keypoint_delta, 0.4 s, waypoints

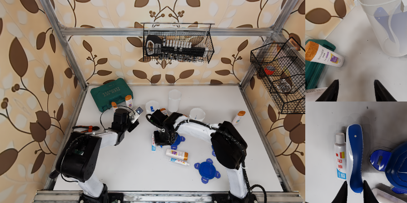R 32 851 389, -22 97 0, 97 22 12, 25. L -121 807 537, 27 55 79, 69 47 -56, 55. Camera 887, -1 78 63, 100 1 0

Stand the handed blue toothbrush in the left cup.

R514460493469481523447484545 L492429501529511450575517473
